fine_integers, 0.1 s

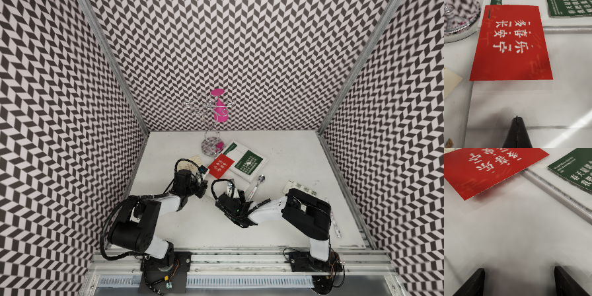R 289 27 31, 82 9 -57, 16 -98 7, 65. L 338 158 49, 62 -51 -60, -63 -78 2, 0. Camera -108 61 881, 63 1 -78, 0 -100 -1
28891,2685,3071,-27592,-2722,-14524,6458,33829,15785,4937,24219,-8395,12012,0

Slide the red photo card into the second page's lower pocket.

28302,2285,1839,-28047,-3153,-13809,6456,35463,15378,4755,24481,-8328,12047,0
